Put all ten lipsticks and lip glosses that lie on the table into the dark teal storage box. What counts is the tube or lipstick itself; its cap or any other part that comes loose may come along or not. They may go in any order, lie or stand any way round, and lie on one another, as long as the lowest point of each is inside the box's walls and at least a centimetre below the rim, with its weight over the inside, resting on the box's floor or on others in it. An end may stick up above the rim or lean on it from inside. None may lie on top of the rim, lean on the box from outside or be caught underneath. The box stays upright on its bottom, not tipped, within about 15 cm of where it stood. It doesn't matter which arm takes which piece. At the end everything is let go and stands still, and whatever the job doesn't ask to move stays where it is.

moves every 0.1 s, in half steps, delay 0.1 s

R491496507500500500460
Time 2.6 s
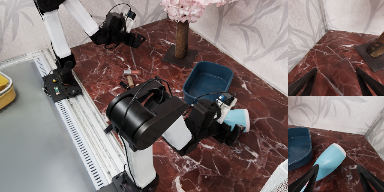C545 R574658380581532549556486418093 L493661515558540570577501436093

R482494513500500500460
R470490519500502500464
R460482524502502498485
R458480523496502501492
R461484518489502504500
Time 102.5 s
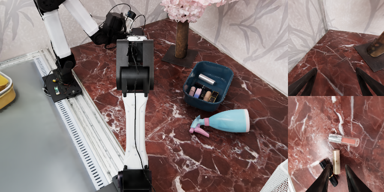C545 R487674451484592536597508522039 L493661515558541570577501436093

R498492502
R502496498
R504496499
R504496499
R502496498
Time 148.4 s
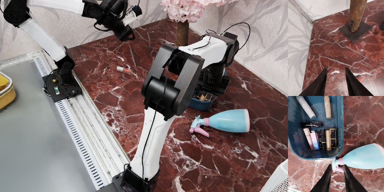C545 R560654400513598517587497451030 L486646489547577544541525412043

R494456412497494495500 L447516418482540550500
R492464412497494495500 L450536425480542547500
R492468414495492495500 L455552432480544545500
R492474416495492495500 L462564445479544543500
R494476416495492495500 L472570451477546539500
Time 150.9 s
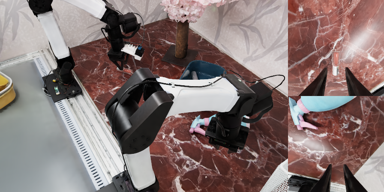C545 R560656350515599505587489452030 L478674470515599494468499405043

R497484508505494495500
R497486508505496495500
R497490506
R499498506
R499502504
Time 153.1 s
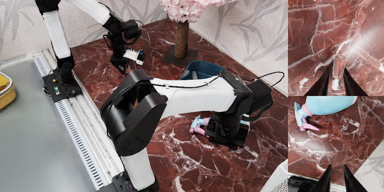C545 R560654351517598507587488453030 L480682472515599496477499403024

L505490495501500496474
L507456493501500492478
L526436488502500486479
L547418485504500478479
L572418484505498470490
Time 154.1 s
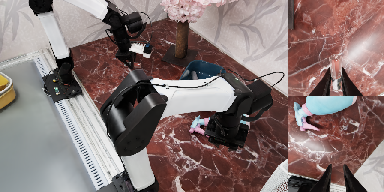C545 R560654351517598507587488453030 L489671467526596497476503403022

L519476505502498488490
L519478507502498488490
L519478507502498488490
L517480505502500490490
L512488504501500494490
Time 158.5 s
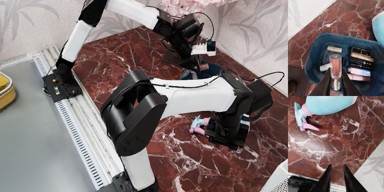C545 R560654351517598507587488453030 L562663446558581492479505402022

L524552488502494512490
L520546491502494512490
L526544492502494511490
L524544492503494509490
L509536493503494509490
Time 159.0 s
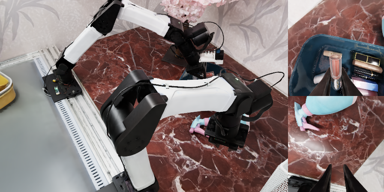C545 R560654351517598507587488453030 L566670445554584492480503402022

L507532493503496509490
L509528493503496509490
L513528494503496509490
L507532493503496509490
L503536492503496509490
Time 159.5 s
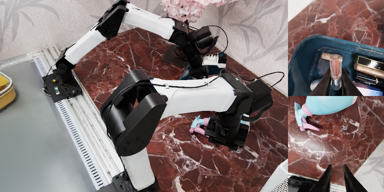C545 R560654351517598507587488453030 L568672444551585492480503402022

L503536492503496507490
L505530493503496505490
L505528493503496505514
L503524494504496503511
L505518495504496503510
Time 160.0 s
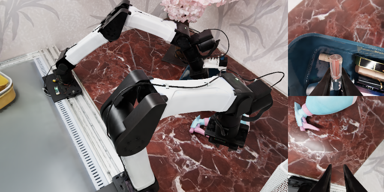C545 R560654351517598507587488453030 L568675444550586492480502402032

L503518496
L503518496
L501522496
L501522496504496503500
L501520496
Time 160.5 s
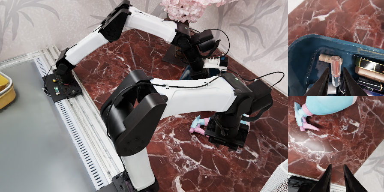C545 R560654351517598507587488453030 L569676443550587493481503402032

L500514498
L502504502
L504498503
L504496503
L504496501
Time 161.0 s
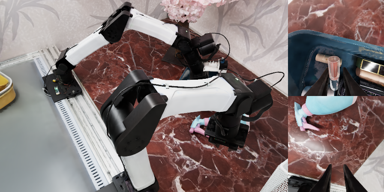C545 R560654351517598507587488453030 L568678443548587494481504402032

L502496500
L502496500
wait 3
L494480497
L490464496
L477442492
L465418488
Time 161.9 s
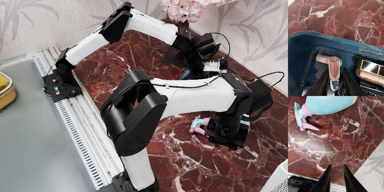C545 R560654351517598507587488453030 L568677443548588494481504402032

L452398482500500498527
L441386476501500496527
L433394475503498496515
L427412476
L422428479
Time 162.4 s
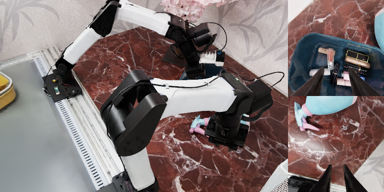C545 R560654351517598507587488453030 L559661437550586494481505402059

L420438481
L435450487504496501500
L450462494
L464472498
L467478501
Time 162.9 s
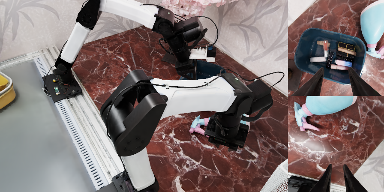C545 R560654351517598507587488453030 L550656434549587496481506402059

L469476501
L472470499
L478468498
L484470499
L486474502
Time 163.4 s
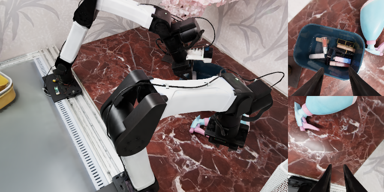C545 R560654351517598507587488453030 L548655433549587496482506402059

L487476504
L487476504
L489476502
L492484501
L494496499
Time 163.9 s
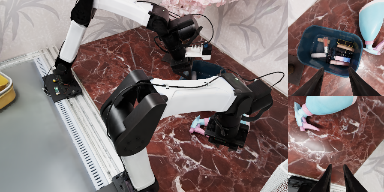C545 R560654351517598507587488453030 L547651434551586497483506402059

L496508501
L496512501
L498510502
L498508500
L500506500
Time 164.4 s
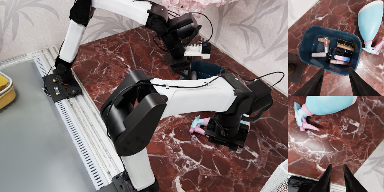C545 R560654351517598507587488453030 L546652434550587497482507402059

L500506500
L500506500
L502504500
L502504500
L502504500
L502504500
L502504500
L502504500
L502504500
L502504500
hold
L500504498
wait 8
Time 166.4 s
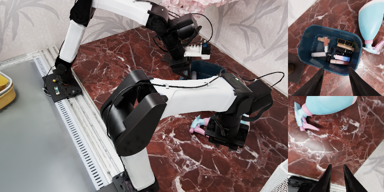C545 R560654351517598507587488453030 L546652434550587497482507402059

hold
hold
hold
hold
hold
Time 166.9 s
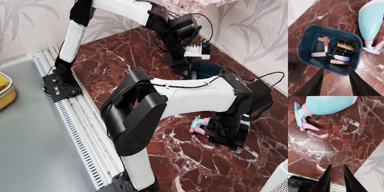C545 R560654351517598507587488453030 L546652434550587497482507402059

done
